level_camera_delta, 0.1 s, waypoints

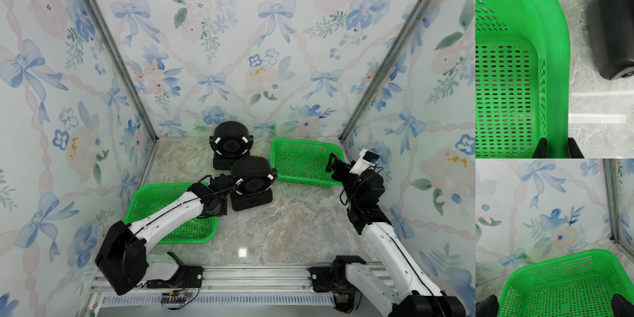R 403 587 464, 10 11 99, 94 33 -14, 93. L -87 763 342, 1 96 29, 100 -2 2, 18. Camera 882, 0 78 63, 100 0 0

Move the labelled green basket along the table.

R500500500 L496487499503499502483
